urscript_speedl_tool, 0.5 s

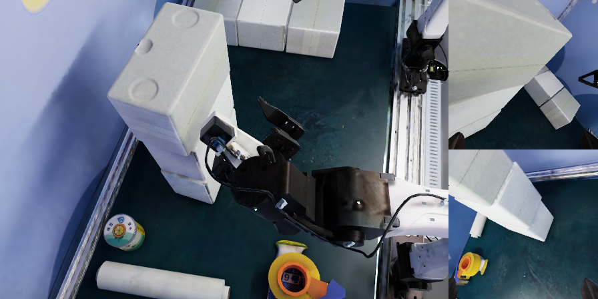R 95 517 613, -72 55 -43, -9 53 84, 95. L -17 486 278, -36 26 90, 72 -53 44, 95. Camera 896, -9 90 43, 100 10 0

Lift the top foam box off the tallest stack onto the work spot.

speedl(in_tool([0.153, -0.173, 0.107, 0.33, 0.36, 0.07]), a=5) # right
rq_move(1) # right
speedl(in_tool([0.234, -0.088, -0.027, -0.02, 0.36, -0.31]), a=5) # left
rq_move(2) # left
